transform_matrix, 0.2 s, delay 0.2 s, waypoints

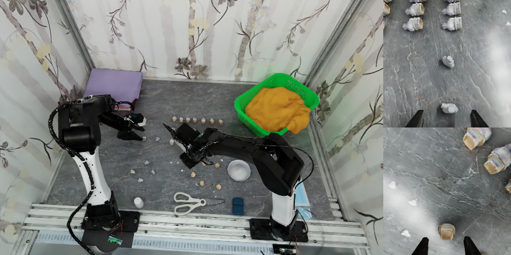R 251 28 33, 19 18 -97, 71 -70 1, 37. L 363 261 39, -1 -71 -70, -100 1 0, 43. Camera -155 18 877, 56 1 -83, 5 -100 2
right matrix: 0.676 0.713 0.186 0.251 0.691 -0.701 0.177 0.028 0.257 0.009 -0.966 0.033; gripper: 0.037
left matrix: -0.005 -1.000 -0.007 0.363 -0.701 0.009 -0.713 0.261 0.713 0.001 -0.701 0.039; gripper: 0.043

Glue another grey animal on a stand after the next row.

right matrix: 0.669 0.720 0.187 0.251 0.696 -0.694 0.184 0.028 0.263 0.007 -0.965 0.017; gripper: 0.038
left matrix: -0.005 -1.000 -0.004 0.359 -0.696 0.007 -0.718 0.254 0.718 -0.001 -0.696 0.019
